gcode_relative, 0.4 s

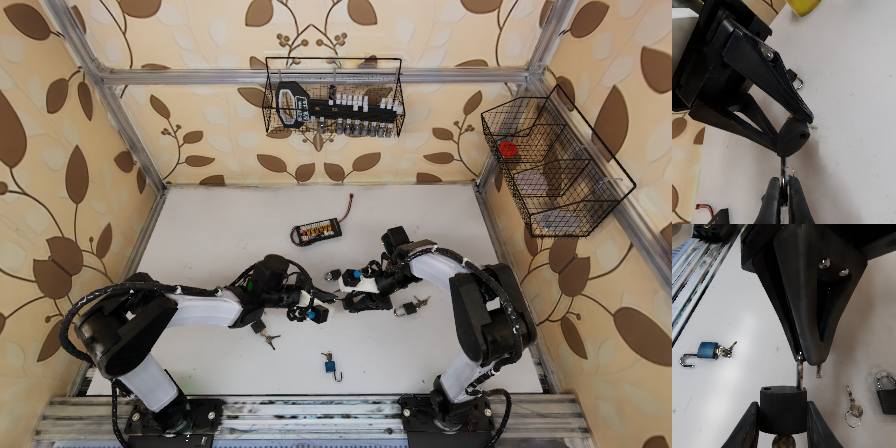R 235 -98 96, -15 75 -64, 98 19 -1, 31. L 244 -44 104, 18 -87 -46, -69 22 -69, 3. Camera -156 -61 892, 63 0 -78, -1 -100 -1

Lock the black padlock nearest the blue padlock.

T1 G91 G1 X0.0 Y0.0 Z0.0 A0.0 B0.0 C0.0 S0.0
T2 G91 G1 X-5.0 Y3.1 Z-1.6 A-2.3 B24.6 C11.7 S0.0
